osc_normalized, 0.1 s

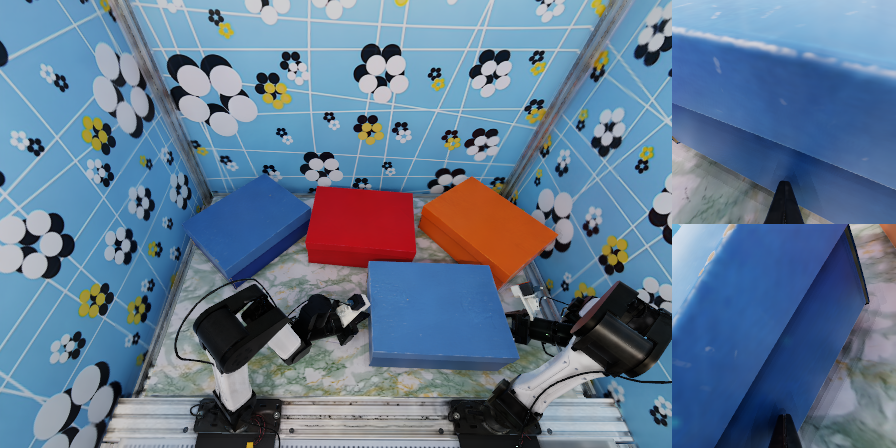R 224 -359 60, 45 75 -48, 48 -66 -57, 0. L 232 -5 55, 36 -85 -37, -92 -39 0, 0. Camera -118 73 885, 63 0 -77, 1 -100 0

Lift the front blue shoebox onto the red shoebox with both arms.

[0.009, 0.022, 0.052, -0.002, -0.004, -0.006, 1.00, 0.007, 0.025, 0.054, 0.005, 0.000, 0.000, 1.00]
